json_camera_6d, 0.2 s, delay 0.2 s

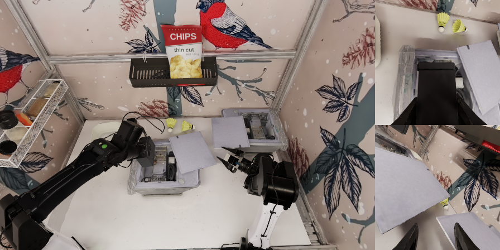R 156 128 915, -81 -41 41, 45 -89 0, 44. L -179 93 813, 17 3 98, 97 -15 -17, 45. Camera 900, -1 -67 -74
{"right": {"position": [0.156, 0.128, 0.915], "rotation": [-0.368, -0.187, -0.911, 0.454, -0.891, -0.001], "gripper": 0.044}, "left": {"position": [-0.179, 0.093, 0.813], "rotation": [-0.145, -0.988, 0.060, 0.974, -0.154, -0.167], "gripper": 0.045}}

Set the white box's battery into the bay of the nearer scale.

{"right": {"position": [0.149, 0.142, 0.925], "rotation": [-0.375, 0.088, -0.923, 0.267, -0.943, -0.198], "gripper": 0.044}, "left": {"position": [-0.184, 0.093, 0.813], "rotation": [-0.159, -0.986, 0.053, 0.976, -0.165, -0.145], "gripper": 0.000}}
